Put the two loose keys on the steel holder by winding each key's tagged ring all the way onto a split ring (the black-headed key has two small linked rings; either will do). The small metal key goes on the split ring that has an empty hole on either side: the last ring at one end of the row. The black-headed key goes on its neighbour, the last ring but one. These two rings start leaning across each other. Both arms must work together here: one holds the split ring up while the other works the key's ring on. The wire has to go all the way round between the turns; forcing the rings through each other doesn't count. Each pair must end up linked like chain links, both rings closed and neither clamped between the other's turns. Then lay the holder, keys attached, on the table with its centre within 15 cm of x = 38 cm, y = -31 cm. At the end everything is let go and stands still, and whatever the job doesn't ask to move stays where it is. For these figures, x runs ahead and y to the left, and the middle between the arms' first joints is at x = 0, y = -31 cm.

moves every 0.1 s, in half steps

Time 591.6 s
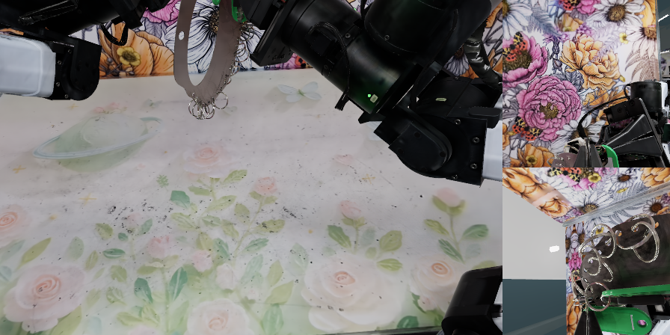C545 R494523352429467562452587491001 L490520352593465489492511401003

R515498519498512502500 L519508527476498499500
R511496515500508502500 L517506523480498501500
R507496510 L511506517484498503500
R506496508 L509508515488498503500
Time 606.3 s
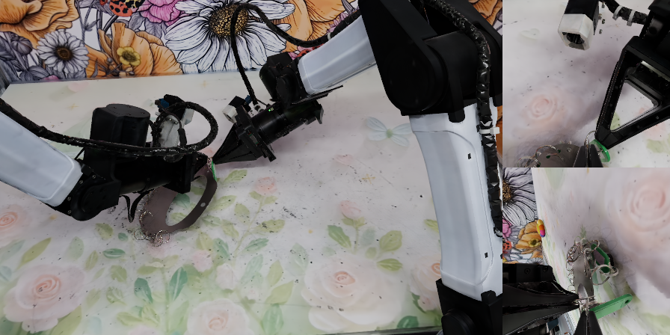C545 R480614374415548476546588513001 L479611373557548567581481445003

R504510502 L501524512500492500500
R504510498 L502524506498494500500
R502508494496498494500 L500524502496494502500
R502508494494498494500 L500522502496494502500
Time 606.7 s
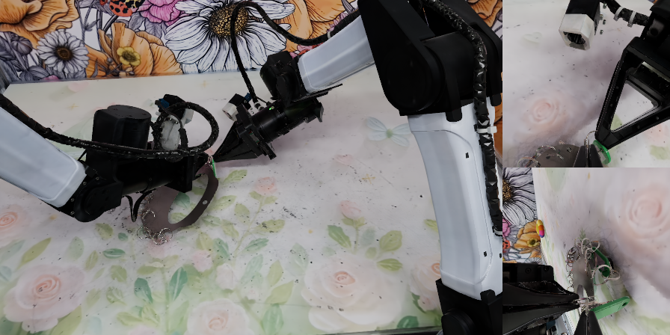C545 R480614375415548476545588515001 L479611374556546568582481446003

R502508492494500494500 L500524502496494502500
R502508492494500496500 L500522502496496502500
R500508492494500496500 L498522500496496502500
R499508490494500496500 L496522498494496504500
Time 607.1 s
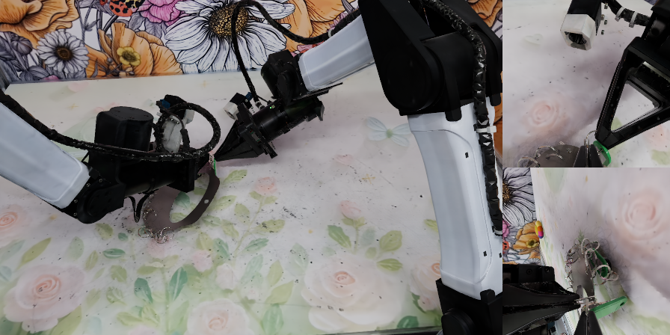C545 R481614376416549477546587515001 L480611375556545570582481446003

R499508488494498496500 L496520496494498504500
R501508488494500498500 L494520496494498504500
R501508490494500498500 L494518494494500504500
R501508490 L494518494494500506500
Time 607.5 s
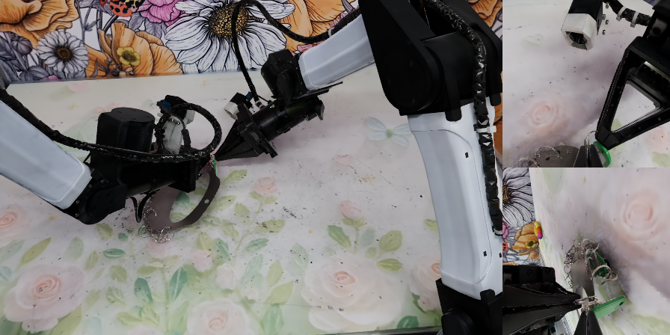C545 R481614376416549477547587515001 L480611375556545570583480447003

R501506490 L494516496494500504500
R501506490 L494514496496500504500
R501506490 L494514496496500504500
R500506492 L494512496
R500506492 L494512496
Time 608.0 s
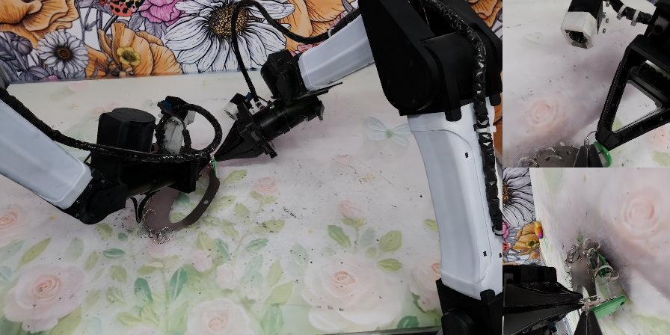C545 R481614376416549477546587514001 L480612375556545570583480447003

R500506494 L494510496
R500506494 L494510496
R502506496 L494508498
R502506496 L496508498
R502506496 L496508496
R502504496 L496508496
R500504496 L496508496
R500504496 L496508496
R502504496 L498508496
R502504496 L496508496
R502504496 L496508496
R502504496 L496506496
R502504496 L498506496
R492502494 L490506493
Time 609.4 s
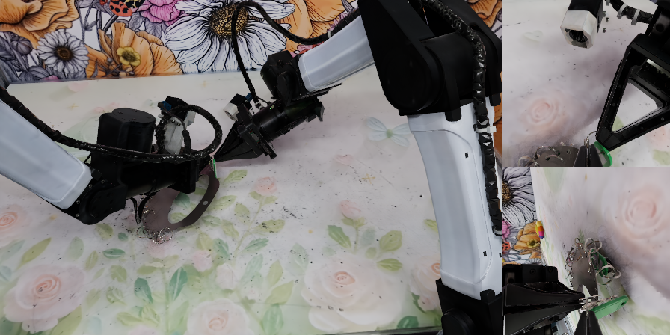C545 R481614376416548476546588514001 L480612375556546569582480447003

R484502491 L480504491
R476500491 L475502489
R470500490 L469502488
R468502494 L466502492
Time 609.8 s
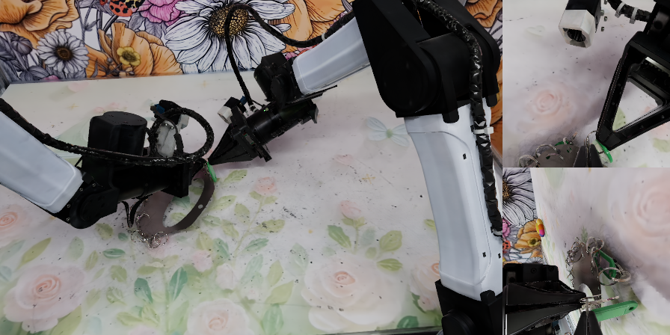C545 R478614374416548475546588513001 L477613373556547568582480447003

R468502496504500500500 L466502494502498502500
R466492506506500506500 L466490502508494498500
R465474522509500513500 L465470518518490495500
R465470524511498515500 L463464522520488495500
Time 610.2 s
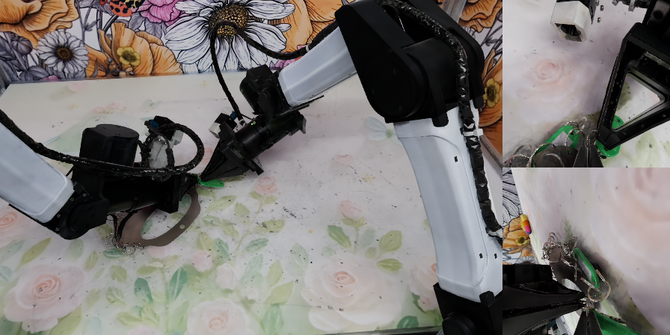C545 R474620368420553471552585510001 L474619368557553563581478446003

R461472524513498515500 L461464522518486495500
R463476524513498515500 L461466522518486497500
R463478524513498513500 L461470520518486497500
R465482524513498513500 L465472522516488497500
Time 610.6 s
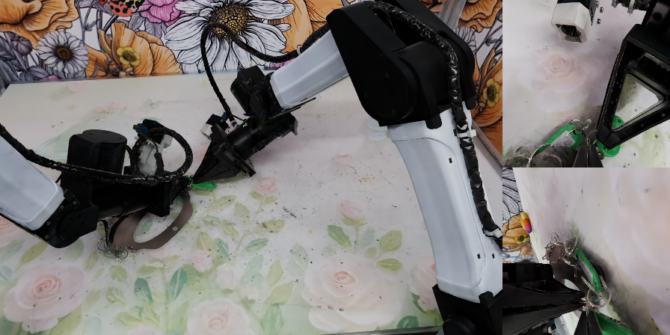C545 R471620367420553470551585513001 L470619366556551565582478447003

R469486524513500511500 L467476522516488497500
R475486525511500511500 L475476523514488499500
R477490523512500509500 L475480521514488499500
R477494523510500507500 L475484521512488499500
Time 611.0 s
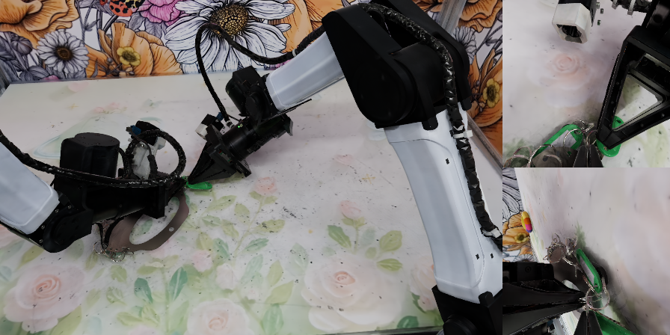C545 R468620367420552470550585515001 L467619366556549567582477448003

R475498523510500507500 L475488521512488497500
R477502523508500504500 L477492521510488497500
R481502521508500504500 L481492521508490498500
R483502519508500504500 L483492519506490498500
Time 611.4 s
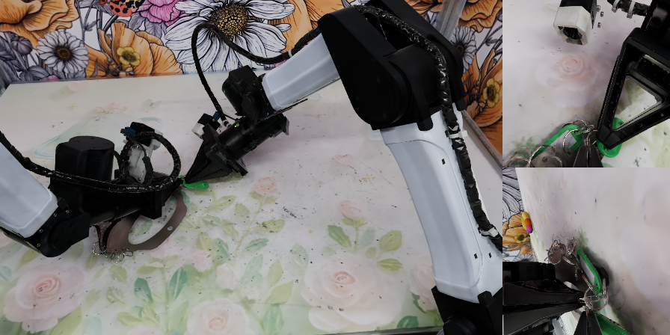C545 R467620368420552470550585515001 L466619367555547569583477449003

R485500517508500504500 L485492515506492500500
R487500517508500504500 L487492515506492500500
R487496519508500504500 L487492515506492500500
R487496517508500504500 L487492515506492500500
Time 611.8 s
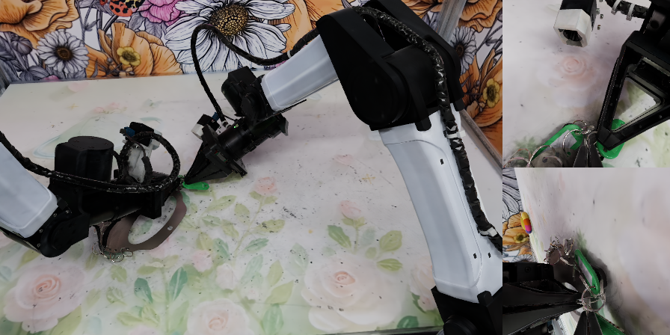C545 R467621368420552470550585516001 L466619367555547569583477449003

R487496517508500504500 L487492515506492500500
R487496517510500507500 L487492515506492500500
R487496517510500507500 L487492515506492500500
R487496517510500505500 L487492515506492500500
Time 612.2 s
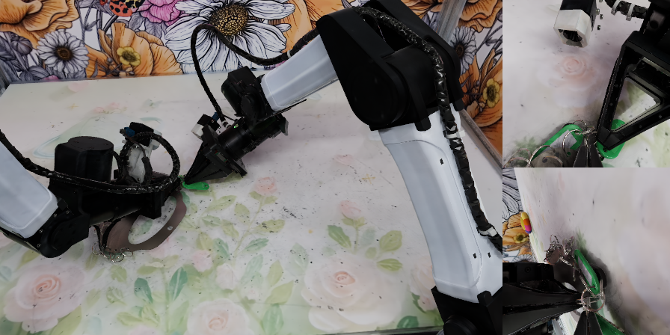C545 R467621368420552470550585515001 L466619367555547569583477449003

R489496515508500504500 L487492515504492500500
R489496515508500504500 L487490515504492500500
R489496515508500504500 L487492515504492500500
R489496515508500504500 L487492515504492500500
R489496515508500504500 L489492513504492500500
R489496515508500504500 L489492513504492500500
R489496515508500504500 L489492513504492500500
R489496515508500504500 L489492513504492500500
R489496515508500504500 L489492513504492500500
R489496515508500504500 L489492513504494500500
R489496515508500504500 L489492513504494500500
R491496516508502504500 L491492514504494500500
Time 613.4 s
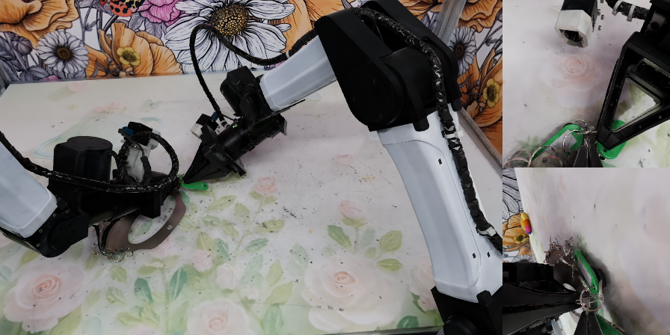C545 R466621368420552470550585516001 L465619367555547569583477450003

R493496514506502504500 L493492512504494500500
R495496512506502504500 L495492510504496500500
R495494510 L498492508
R498496508 L498492508
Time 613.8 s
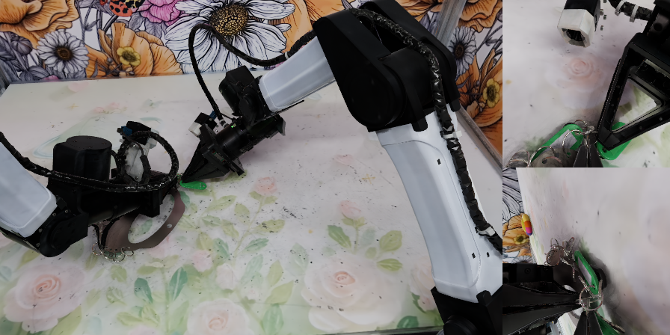C545 R465621369420552471549585518001 L464619368553547571584478451003

R500496506 L500492506
R502496506 L502492504
R502496504 L502492504
R502496502 L504492504
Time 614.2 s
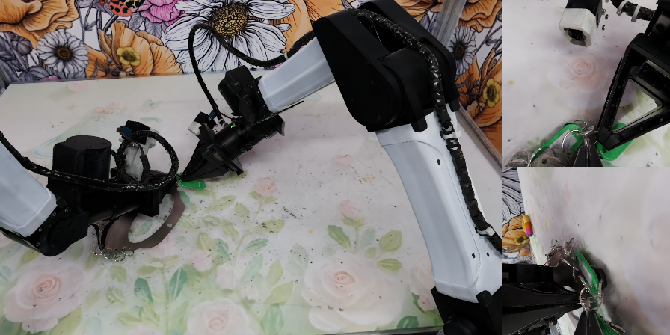C545 R465621369419552471548586518001 L464619368553547571585478452003

R502496502 L504492502
R504496502 L504492502
R504496500 L504492502
R502496500 L504492502
R500496498 L504494502
R500496498 L504494502
R502496498 L504494502
L504494500
L504496500
R500496498 L504496500
R500496498 L504496500502500500514
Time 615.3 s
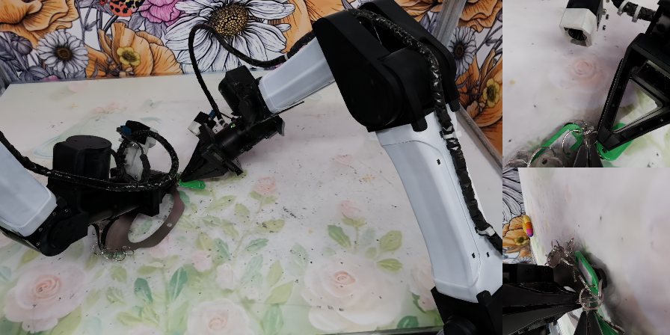C545 R465621370419551472548586518001 L464619368552547571585478452005

L504496500502500500509
L504492502
L506488502506502496500
L506488502506502496500
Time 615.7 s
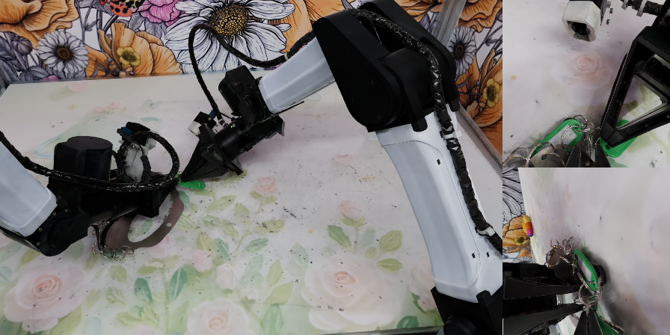C545 R465621370419551472548586518001 L463620368551549571586478453012

L506488502506502496500
L506488502504502496500
L504488502
L504488504
L504488504
L504490502
L504490502
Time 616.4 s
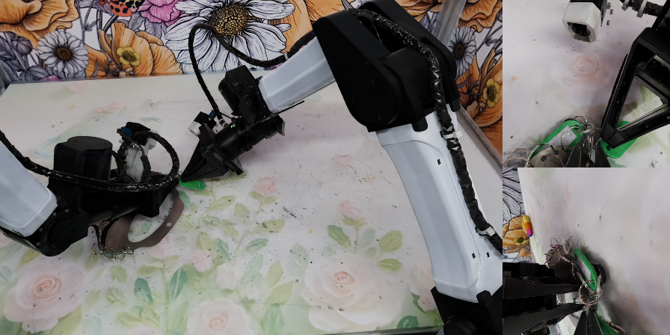C545 R465621369419552472548586518001 L463620368551548571585478453012

L502490504
L502492504
L502494502
L504494500
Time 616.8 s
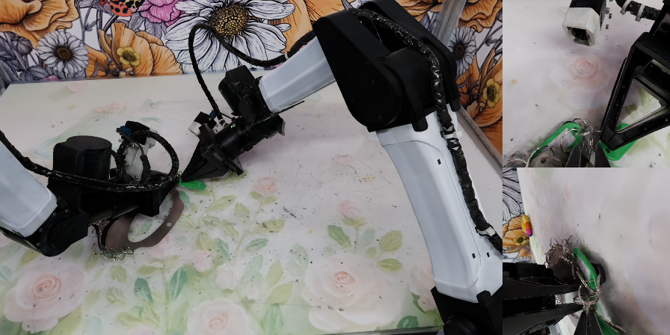C545 R465621369419552472549585518001 L463619369552547571585478452012

L502496500
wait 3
L502498500490504507500
L500498500479508517500
L502496500471512522500
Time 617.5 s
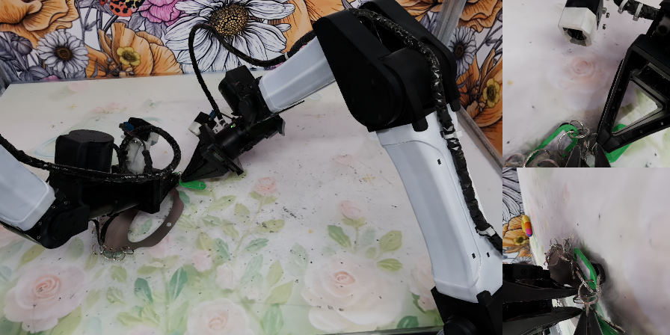C545 R465621369419552472549585518001 L465617369552550569585478451012

L498502498464514528500
L489524485454514534500
L485538475448514535500
L484538471448516535500
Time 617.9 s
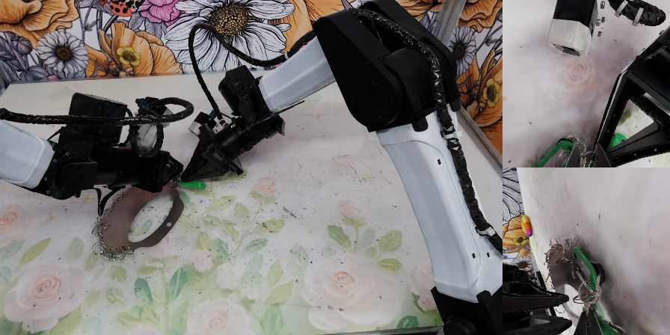C545 R465621369419552472549585518001 L466615372550566557584481449012

L482532469450516535500
L482528471450516535500
L482532469448516535500
L480538465444516537500
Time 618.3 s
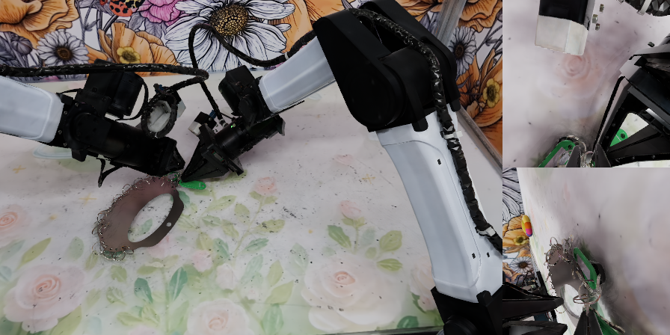C545 R465621369419552472549585518001 L467615373544580541583483446012

L476538459444516537500
L476534459444518535500
L476530457446518535500
L476526457446518535500
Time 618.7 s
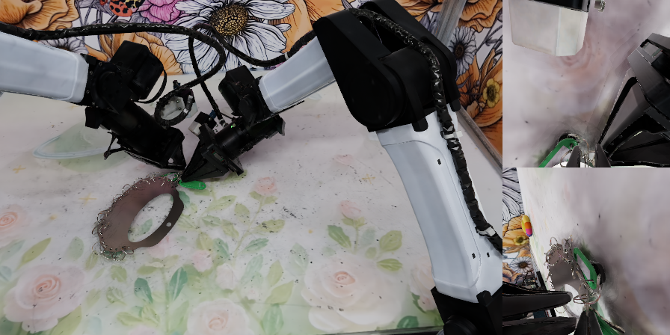C545 R465621369419552472549585518001 L467617374534592521581483444012

L476522455446516537500
L476520455456512530500
L475518453469508522500
L475516451477506517500
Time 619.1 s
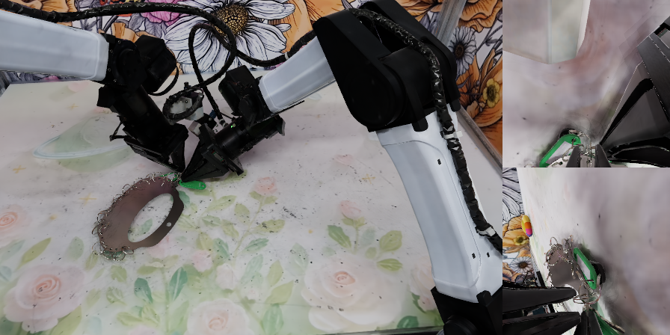C545 R465621369419552472549585518001 L466618373526596507580482443012

L480512463483506513500
L484510471485506511500
L485510475487504509500
L489508479490504507500
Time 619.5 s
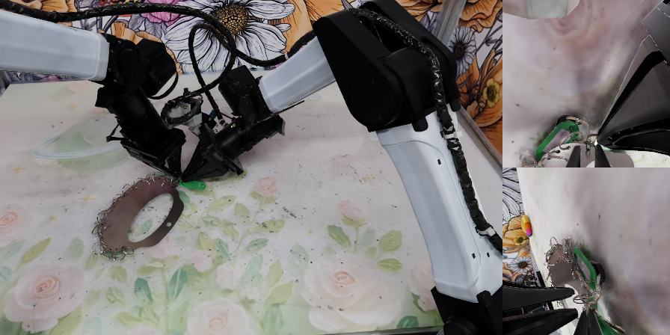C545 R465621369419552472549585518001 L465619370524597502580482443012

L493506488494502506500
L496504494
hold
hold
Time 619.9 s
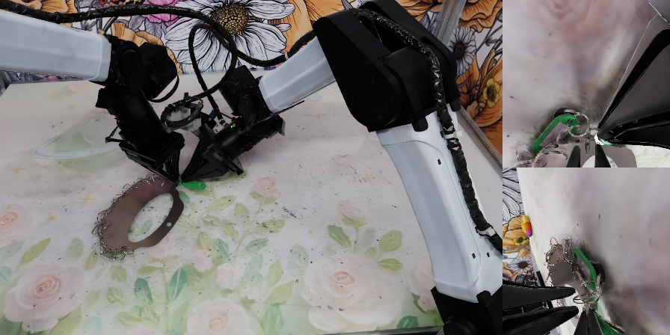C545 R465621369419552472549585518001 L464619368521598500580482442012

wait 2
L504500502
L504500502
L506500502
L506500502
L504500502500498500495
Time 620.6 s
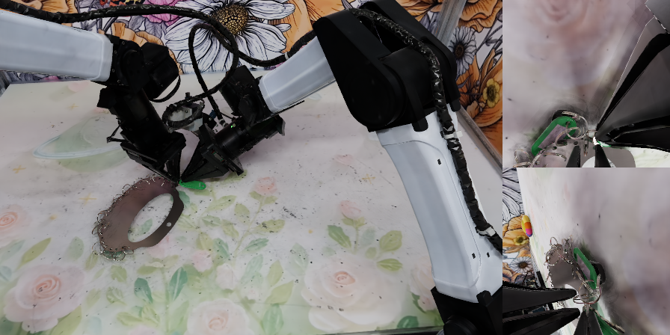C545 R465621369419552472549585518001 L464619368521598500580482442010

L502500502500498500495
L502500502500498500495
hold
hold
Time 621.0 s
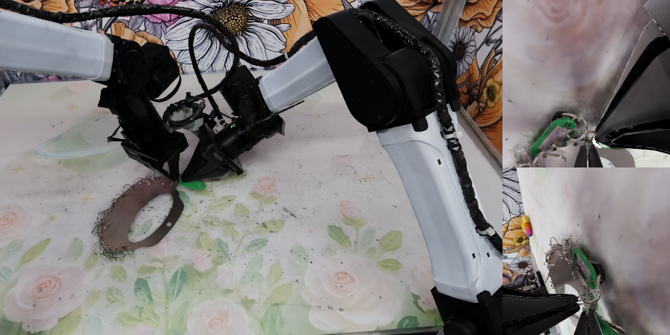C545 R465621369419552472549585518001 L464619369521598500580483442003

hold
hold
L500500500500500500508
hold
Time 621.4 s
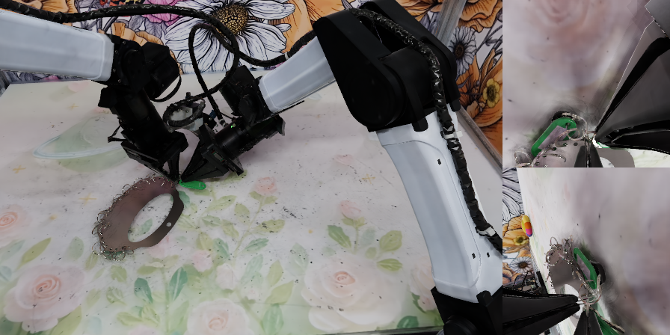C545 R465621369419552472549585518001 L465619369521598500580482442003

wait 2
L500502500510498493504
R500500500 L500502500521496485500
L498502496531496478500
L500502498535494474500
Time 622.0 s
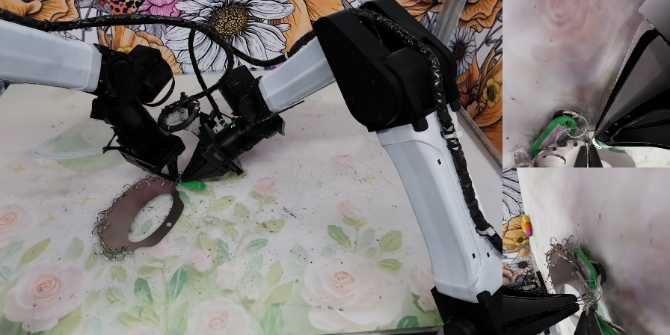C545 R465621369419552472549585518001 L464619368526596511580484442003

R500502500500500498500 L502502498534496472500
L502502500534496470500
L502502500534496470500
R500504502 L502502498534496470500
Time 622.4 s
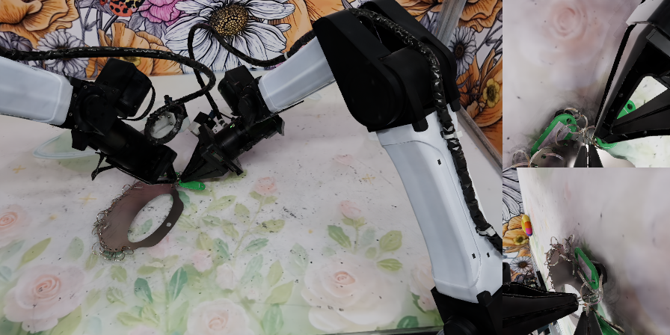C545 R465621369420552472549585518001 L464619368538588528579485441003

R500504502 L502504498534496470500
R500504502 L502504498534496470500
R500504502 L502504498534496472500
R500504500 L502504498536496472500
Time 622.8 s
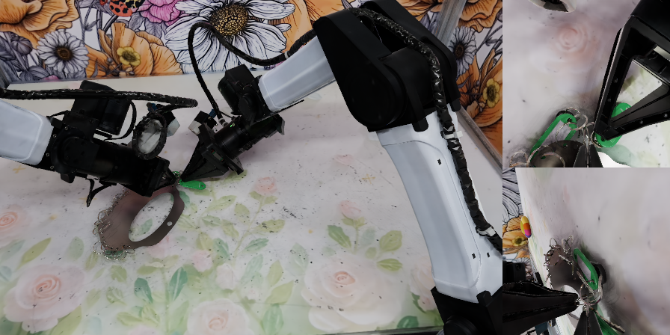C545 R465621370420553473550585519001 L464619368548576545579485441003

R498504498500500498500 L502504496536496472500
R498504498 L500504494534496472500
R498504498 L500504492534496472500
R500506498 L500504494534498472500
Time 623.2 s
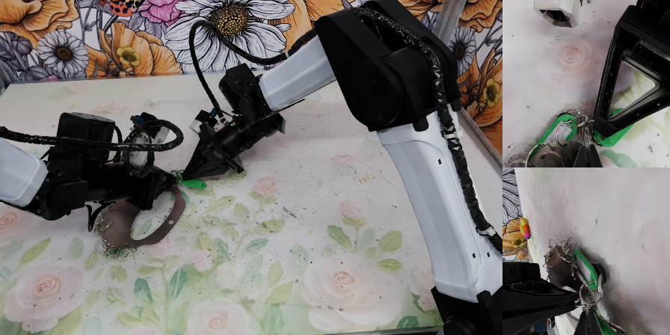C545 R465621371420554473550584519001 L464619368555559560579486441002

R498506496 L500502492523498479500
R498504494 L500500492513500487500
R498504492 L499502490502502494500
R498504492 L497502490
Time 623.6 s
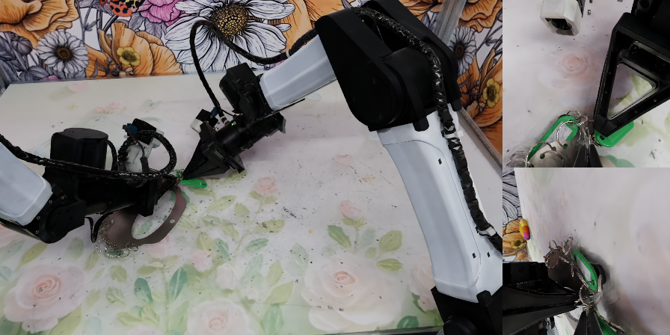C545 R466621371420554474550584519001 L464620368557551564579486441002

R498504492 L499502490
R498504494 L499502490
R498504494 L501502490
R500504496 L500502492
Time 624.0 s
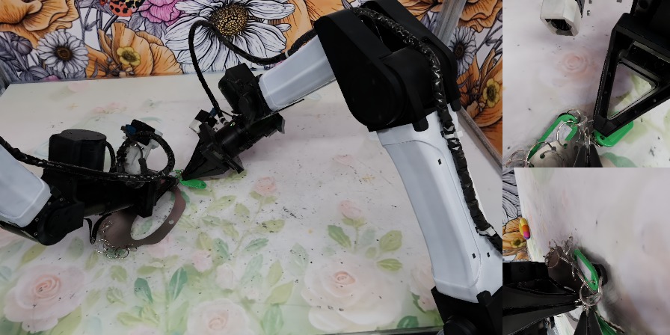C545 R465621371420554473550584519001 L463620368558550564579486441002

R500504496 L502502494
R502504498 L502502494
R502504498 L502502494
R502504498 L502500496
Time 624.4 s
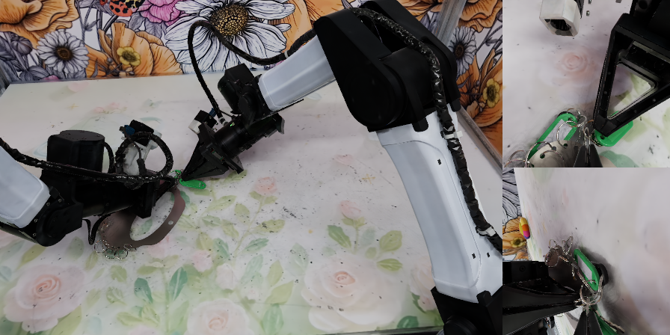C545 R465621370420554473550584519001 L463620367558550564579485440002

R502504498
R502504500
R502504500
R502504500
R502504500
hold
L500500498500500500514
L500500498500500500509
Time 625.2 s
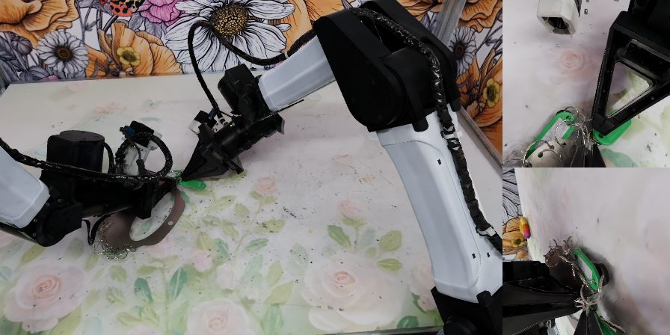C545 R465621370420553473550585519001 L464620366559550563578484439010

hold
L496496508
L496496508
L496496508
L496496508
L496496508
L498496506
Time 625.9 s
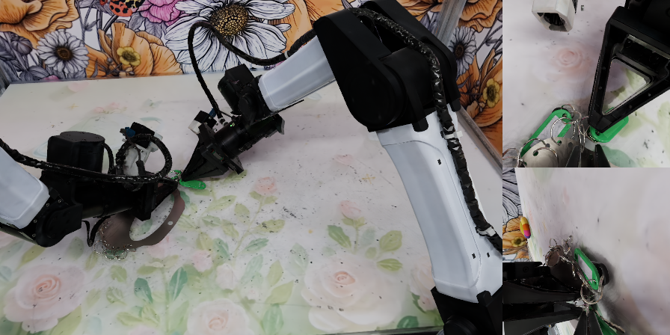C545 R465621370420553473550585519001 L464620366560551562578483439011

L498496506
L500496504
L500496504
L502496502
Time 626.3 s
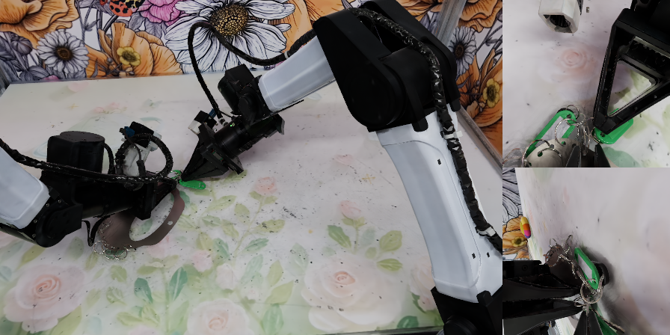C545 R465621370420553473550585519001 L463620367558551564579485440011

L502496502
hold
hold
hold
L502498500489502509500
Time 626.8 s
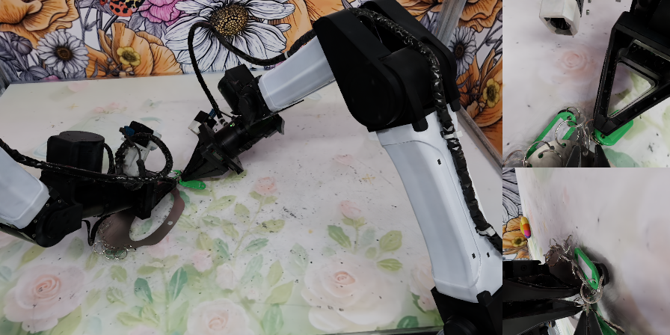C545 R465621370420553473550585519001 L463620367558550564579485440011

L500498500477502519500
L500494502469502526500
L496498496462502532500
L491514485456502538500
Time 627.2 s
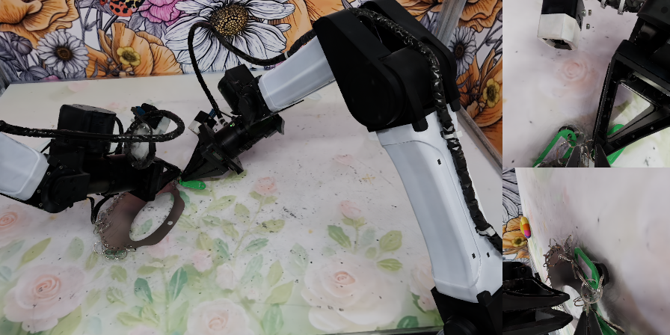C545 R465621370420553473550585519001 L465616370554561558580486441011

L487528475450502539500
L483526473448502541500
L483524475450502541500
L481526473448502541500
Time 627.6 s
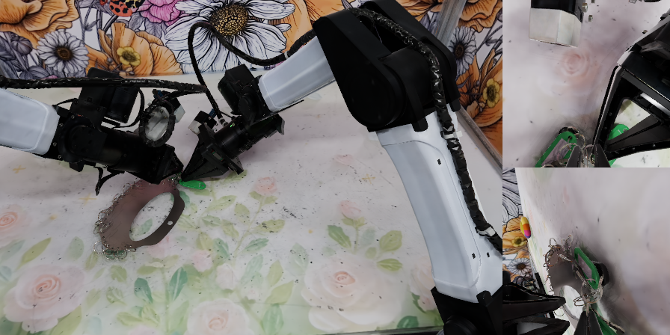C545 R465621370420553473550585519001 L467615372544578545581488443011

L480536467446504543500
L478536463446504543500
L478530463448504543500
L476524463448504543500
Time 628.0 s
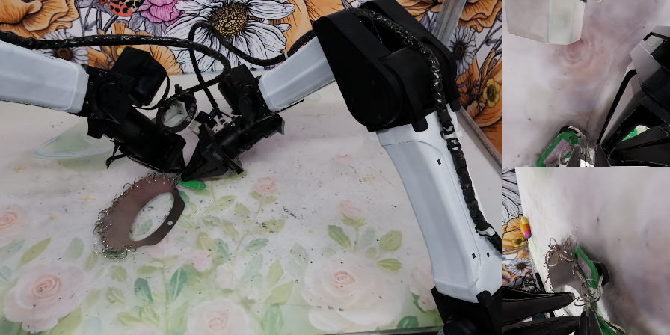C545 R465621370420553472550585519001 L467617373529591528583490444011

L478524463448504541500
L478522457456504532500
L477518453467502522500
L477512453475502515500
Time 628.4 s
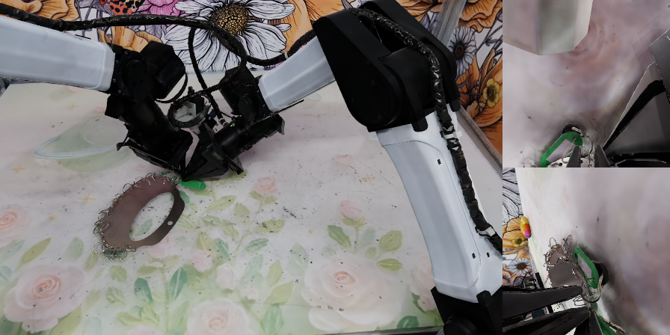C545 R465621370420553472550585519001 L466620373518597515583493445011

L484508461481502511500
L488506469486502507500
L490506471486502507500
L490506471486502507500
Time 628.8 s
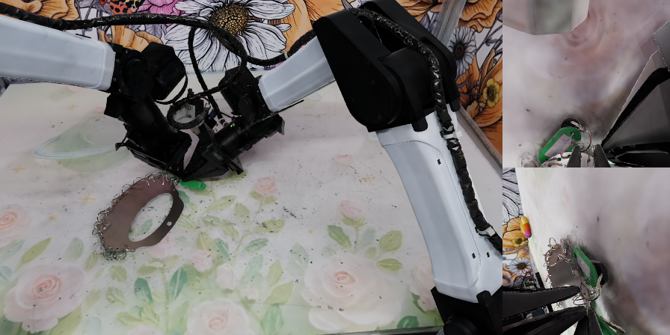C545 R465621370420553472549585518001 L465620372517598514584493445011

L489506473488502505500
L493508480490502503500
L499504490
hold
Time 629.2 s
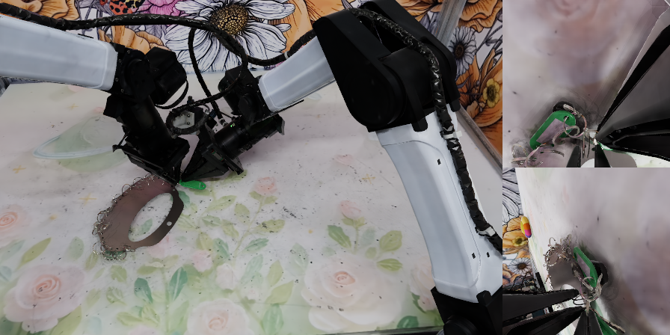C545 R465621370420553472549585518001 L464621368514599507583492445011

L502498506
L504498508
L502498508
L502498508
L502498506
L502498506
L502498504
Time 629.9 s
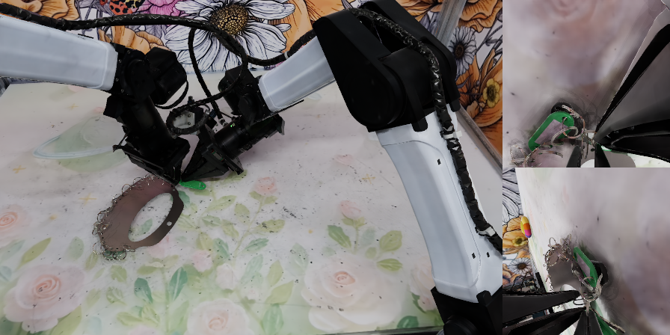C545 R465621370420553472549585518001 L464621368514599507583492445011

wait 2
L498500502
L496502498
L496502498500500500495
L496502498498500500495
L496500496498500500495
